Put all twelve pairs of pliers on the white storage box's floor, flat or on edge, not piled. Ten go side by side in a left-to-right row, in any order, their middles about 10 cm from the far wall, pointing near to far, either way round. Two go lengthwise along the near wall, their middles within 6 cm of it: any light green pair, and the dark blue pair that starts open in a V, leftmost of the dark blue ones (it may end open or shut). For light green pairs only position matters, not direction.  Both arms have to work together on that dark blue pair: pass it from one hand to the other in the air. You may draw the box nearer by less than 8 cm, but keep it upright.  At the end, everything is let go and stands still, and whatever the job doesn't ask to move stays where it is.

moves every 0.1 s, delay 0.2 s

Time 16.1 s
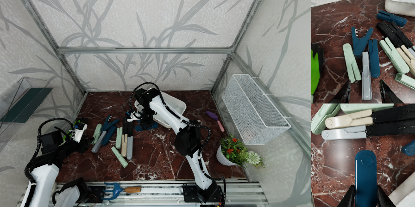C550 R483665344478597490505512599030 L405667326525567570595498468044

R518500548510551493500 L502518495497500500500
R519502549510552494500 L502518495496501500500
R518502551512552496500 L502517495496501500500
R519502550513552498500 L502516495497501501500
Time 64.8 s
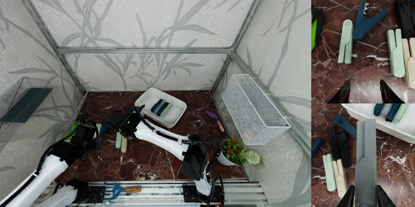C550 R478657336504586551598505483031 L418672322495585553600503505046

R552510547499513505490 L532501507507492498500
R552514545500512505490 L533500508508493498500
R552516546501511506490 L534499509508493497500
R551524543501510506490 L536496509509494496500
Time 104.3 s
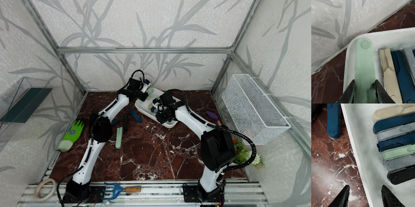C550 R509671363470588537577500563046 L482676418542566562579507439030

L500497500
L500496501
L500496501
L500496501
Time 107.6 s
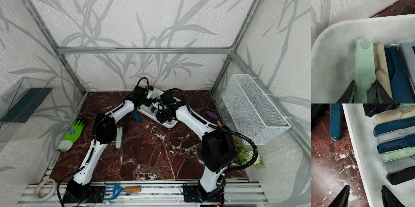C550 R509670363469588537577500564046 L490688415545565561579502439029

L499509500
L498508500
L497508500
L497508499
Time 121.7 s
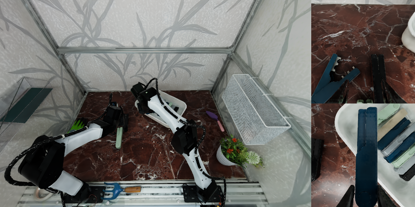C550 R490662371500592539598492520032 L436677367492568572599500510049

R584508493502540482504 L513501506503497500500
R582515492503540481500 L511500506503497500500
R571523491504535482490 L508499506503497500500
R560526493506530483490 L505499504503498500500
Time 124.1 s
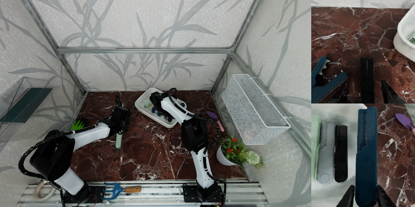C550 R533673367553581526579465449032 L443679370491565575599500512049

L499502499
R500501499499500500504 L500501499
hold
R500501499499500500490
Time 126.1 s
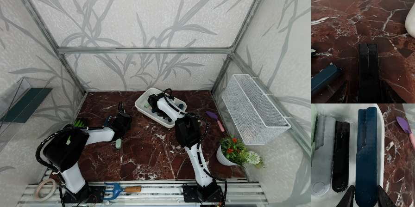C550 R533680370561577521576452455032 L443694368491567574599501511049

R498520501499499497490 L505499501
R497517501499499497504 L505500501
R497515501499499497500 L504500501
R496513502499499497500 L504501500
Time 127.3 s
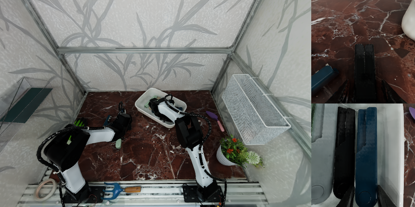C550 R532688369556579523578458453032 L444694369493566575600499510049

R494497504503500505500
R494497504503500505500
R495497503503500504490
R496497502502500503490
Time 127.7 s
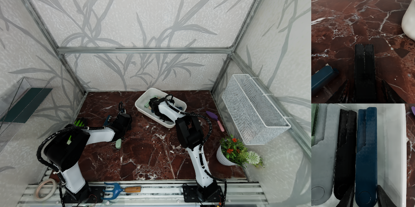C550 R532688370554580525579462452032 L444694369493566575600500510049

R498498501501500501504
hold
hold
R500499500500500500490
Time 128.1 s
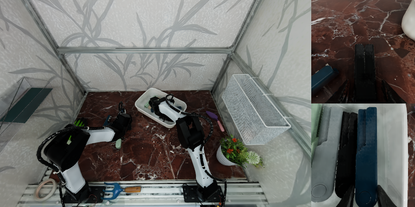C550 R531687370552581526580464452032 L444694369493566575600500510049

R500499500500500500516 L500500500500500500474
R500500500500500500516 L500500500500500500474
R500499500500500500512 L500500500500500500487
L500500500500500500494
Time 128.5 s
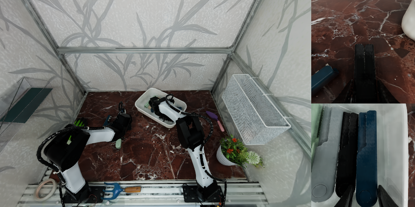C550 R531687370552581526580465451046 L444694369493566575600500510030

L500500500500500500494
L500500500500500500494
R499491498 L500500500500500500504
R497482498
R492467495 L500490500
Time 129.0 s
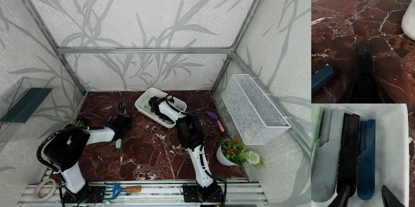C550 R531687370552581526580465451047 L444694369493566575600500510030

R488455493501499500500 L500480501
R477453480502494502500 L501461503500501501500
R467457467503489503500 L503443505501502501500
R458469458505484505500 L512426517503507502500
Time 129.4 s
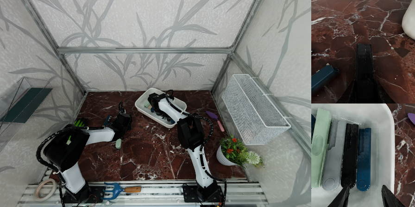C550 R528678371550582528581467452047 L444694368492567573600501510030

R453483456505481506500 L518420525502511504500
R452497459506480507500 L526435535501517508500
R450503464508479509500 L531451540499522512500
R450506464509479510500 L536475545497525515500
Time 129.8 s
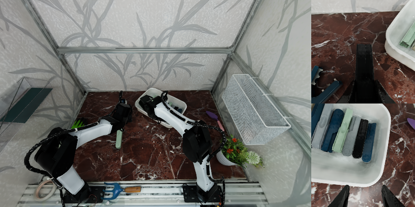C550 R514665355538582543591475467047 L450669377498563578600502501030

R448505464509478512500 L539493548496526517500
R448505463509478513500 L539503550498527518500
R448507461509479513500 L539503552500528518500
R453509465507482512500 L538507553503528517500
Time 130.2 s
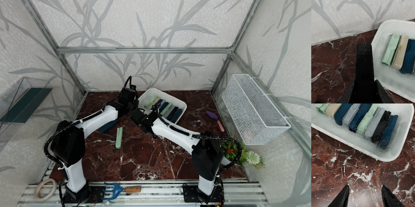C550 R501666340519581555598485489047 L465662394509563577596515476030

R457510469506485511500 L538512553505528516500
R466509479505490509500 L532520543505525515500
R473508484504493507500 L527525536505523513500
R482505493502496505500 L518523525504518510500
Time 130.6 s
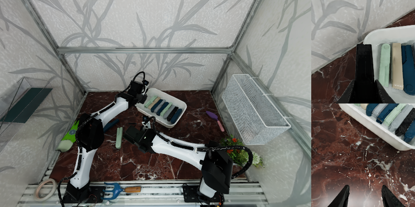C550 R489669328500579562600494507047 L478666412520562576583531453030

R489503498502499504500 L513516520504513507500
R494503501 L506504513504508503500
R495503501 L502495509504505501500
R497504501 L500490507503502499500
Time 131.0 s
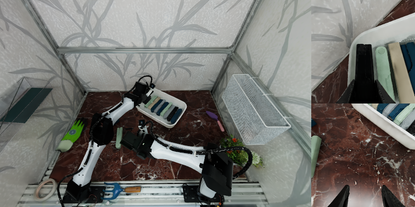C550 R485669326496578563599497510047 L484676417524563573571540442030

R497504501 L499489507503501498500
R497504501 L499489507503501498500
R498503501 L499491506503500498500
R498503500 L499492506502500498500
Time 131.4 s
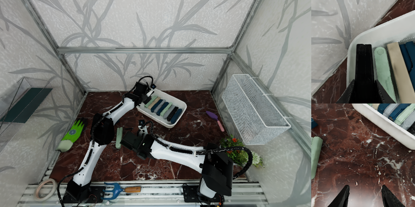C550 R485669326495577563599498510047 L484676418525563573570541441030

R500503500 L500494505
R500503500 L501496503
R501503500
R501503500 L500504499
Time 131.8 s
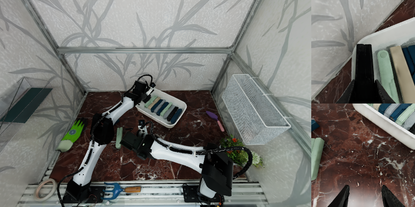C550 R484669326494577563600500510047 L483673419526561575570541442030

R501503500 L500504499
R501502500 L500504499
R500502500 L500504499
L500504499
L500504499
L500503499
L500503499
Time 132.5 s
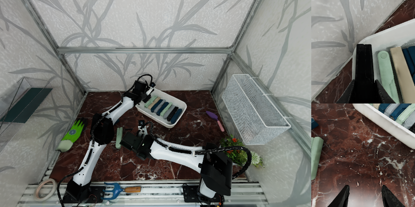C550 R484670326495577563599499510047 L484673419527561575570541442030

L500503499
L500503499
hold
hold
hold
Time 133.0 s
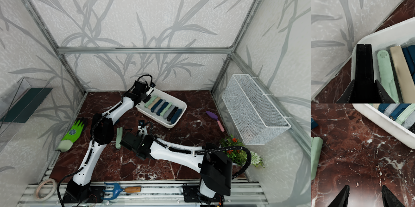C550 R484670326495577563600499510047 L483674419526562574570541441030

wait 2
L502512502
L504522502501499499500
L504530503
L504524502
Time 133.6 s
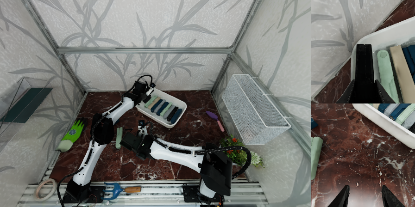C550 R484670326495577563600498510047 L484676420527561575570541442030

L504516503
L504508504
L503505504503499499500
L502505503
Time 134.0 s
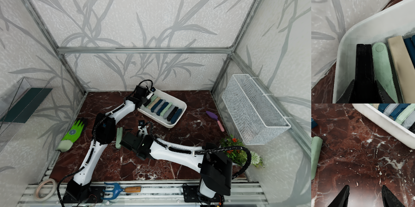C550 R484670326495577563600498510047 L484685419526563573570540441030

L501507502
L500508501
L500505501
L500503501
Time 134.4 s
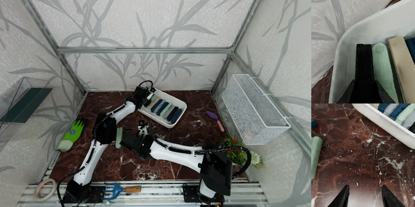C550 R484670326495577563600498510047 L484687420527561574570540441030

hold
L501499500
L502499499
L504499497
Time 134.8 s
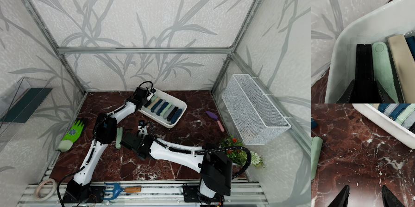C550 R484670326495577563600498510047 L484688420527561574570540442030

L506498495
L507498495
L507497496
L505497496
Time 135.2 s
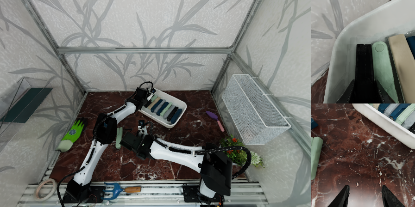C550 R484670326495577563600498510047 L484688420526561575571541442030

L504497497
L503497497
L503497497
L502497497
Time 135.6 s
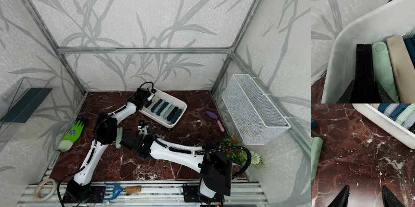C550 R484670326495577563600498510047 L485688420526561575571541442030

L502497498
L501497498
L500497498
L500497499
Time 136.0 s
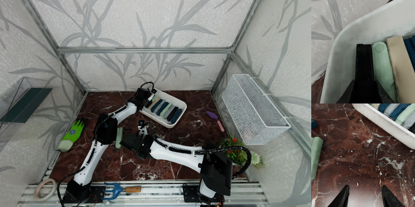C550 R484670326495577563600498510047 L486688420526561575571541443030

L500497499
L500497499
L501497499
L500497499
L500497499
L500498499
L500498499
L500497499
L500498499
L500498499
L500498500
L501498500
L501498501
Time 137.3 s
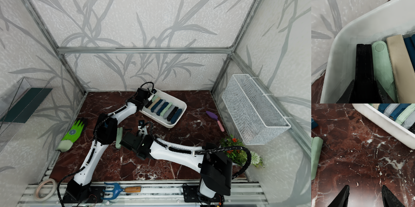C550 R484670326495577563600498510047 L485688419525561575571541443030

L501498501
L501498501
L501498500500500499514
L501498501501500499514
L501498500500500499510
hold
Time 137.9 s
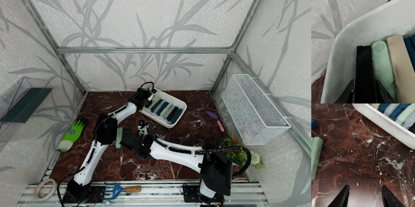C550 R484670326495577563600498510047 L485688419525561575571541443043

hold
hold
R496499502 L499491498
R492499503 L497480495
R485498506 L491463488499499500500
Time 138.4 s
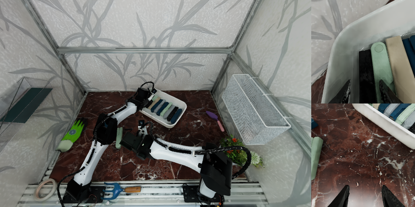C550 R484670326495577563600499510047 L486688419525561575571541443043

R481500507 L486447482498499501500
R476501508 L466446474493496502500
R473502508 L448456467488493503500
R472503509 L432480461481491504500
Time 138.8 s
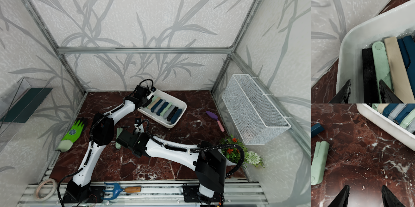C550 R478668328494577564600500510047 L484678415525564573571540441043

R472504509 L419500461477489505500
R473506509499500497500 L415515459474488505500
R474508508499500497500 L418520454473489505500
R474510507499500497500 L426518448473490503500
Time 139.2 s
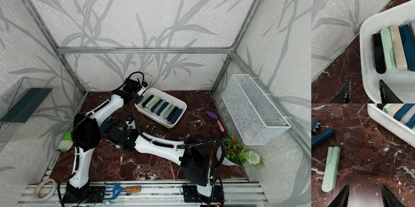C550 R467668332493577564599501510047 L466665403518573565574533442043

R474512507499500497500 L430513444474490502500
R474514507499501497500 L433513441475490500500
R475516506499501497500 L434516439476490499500
R476518505499501496500 L437522436476490498500
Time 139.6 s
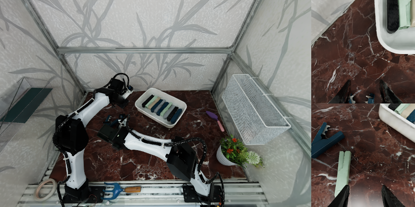C550 R455670336492577564599501511047 L439668387509589544581520445043

R477520505499500496500 L441527435476490497500
R481521504499500496500 L451528442480492497500
R485521503499501496500 L460528450483494497500
R491518501499501496500 L472525462488497497500
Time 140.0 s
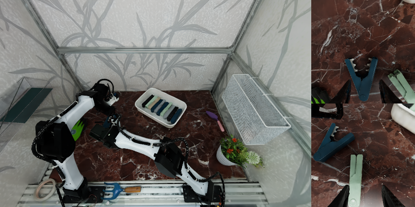C550 R446673338492577564599501511047 L422673370507596527587507452043

R493515501499501497500 L479521472491498497500
R499512499499501496500 L487514483494500498500
R502509500500501497500 L493507492
R504508500500500497500 L496503496
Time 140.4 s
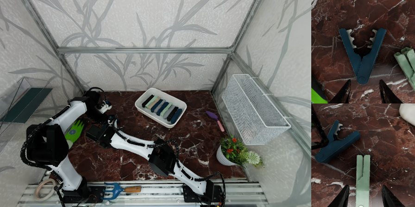C550 R441677339493577563599501511047 L413680358508599515590499457043

R504508499500500497500 L496503496
R504509499500500497500 L496503497
R504508499500500497500 L496503496
R503507499 L496503496
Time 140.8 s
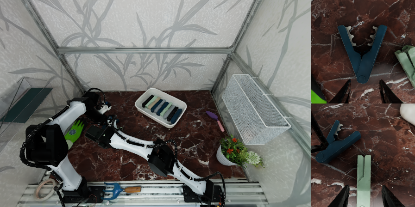C550 R441677339493577563599500510047 L412680358509599514590498457043

R502504500 L497503497
R501503500 L498502498
R500502500 L500502499
hold
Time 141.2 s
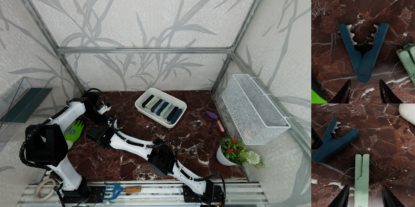C550 R442679338495577563599498510047 L411681357509599514590498456043

hold
hold
hold
hold
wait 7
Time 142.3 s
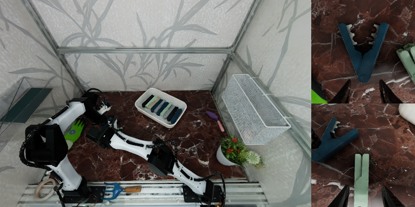C550 R442679338495577563599498510047 L411681357509599513590498456043

hold
hold
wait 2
R497515498500501500505 L502506505500500500540
R495529495500501500505 L505510510500500500540
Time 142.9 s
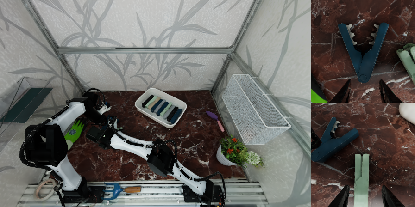C550 R442679339495577563599498510047 L411681357509599513590498456043

R495531495 L505511510500500500532
R498535495 L505513515501500500512
R500532498 L508511521502500500506
R502528500 L510512525503500500500
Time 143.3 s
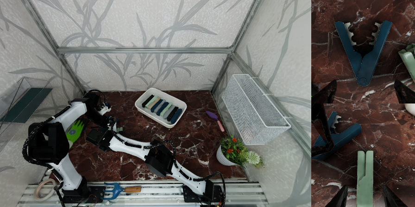C550 R440686337495577563599498511051 L411685358509599510590496456094

R502526500 L511511528504500500500
R502519500 L508505523504500501500
R503513500 L505504520505500501500
R504508500 L503505516504500501500
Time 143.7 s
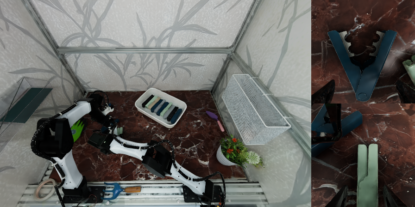C550 R439692337495577563599498511051 L414690361509599509590496456094

R505507499 L502508515504500501500
R505506499 L502509513503500501500
R506506499 L502507511503500501500
R505504499 L502507509
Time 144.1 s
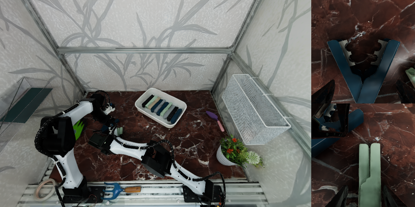C550 R439693337494577564599499510051 L414693364509599511590496456094

R503502500 L502508507
L502511505
L502513503
L501510503
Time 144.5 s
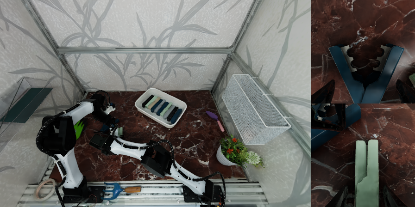C550 R440695337496577563599498510051 L415694366510599513590497456094

L501506504
L501504504
L501503504
L501503503
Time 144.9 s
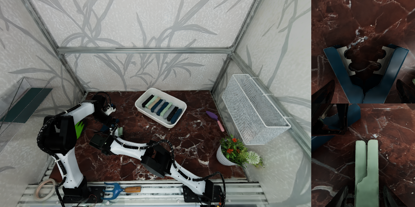C550 R440695337496577563600498510051 L415696366510599512590497456094

L501503503
L501503502
L500502502
hold
